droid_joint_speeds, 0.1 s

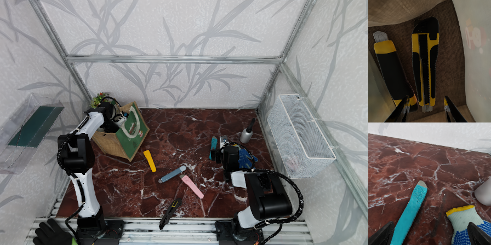R joints 9 88 24 35 7 -4, 383 -270 81, 87 0 -48, 7 -99 13, 95. L joints 4 124 104 -61 14 35, 451 292 82, 13 -25 -96, -54 -83 14, 44. Camera -120 -62 929, 63 0 -78, 1 -100 0

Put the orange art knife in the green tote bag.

[0.00, 0.00, 0.00, 0.00, 0.00, 0.00, 0.00, 0.00, 0.00, 0.01, 0.01, 0.01, -0.01, 0.54]
